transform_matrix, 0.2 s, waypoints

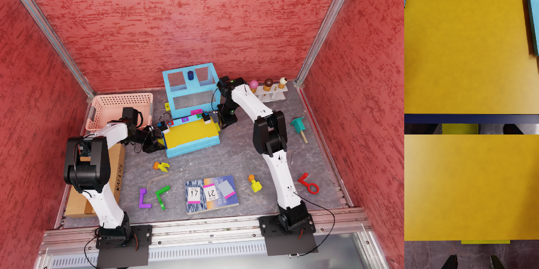R 450 -109 45, -5 21 -98, 98 22 -1, 26. L 374 175 45, 15 -62 -77, -97 -24 0, 50. Camera -119 4 887, 53 -1 -85, -6 -100 -2
right matrix: -0.213 0.975 -0.055 0.450 0.954 0.220 0.205 -0.109 0.212 -0.008 -0.977 0.045; gripper: 0.026
left matrix: 0.189 -0.970 0.153 0.374 -0.747 -0.243 -0.619 0.175 0.637 0.002 -0.771 0.045; gripper: 0.050

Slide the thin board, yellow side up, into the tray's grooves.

right matrix: -0.244 0.969 -0.043 0.453 0.940 0.247 0.237 -0.096 0.240 0.018 -0.971 0.060; gripper: 0.027
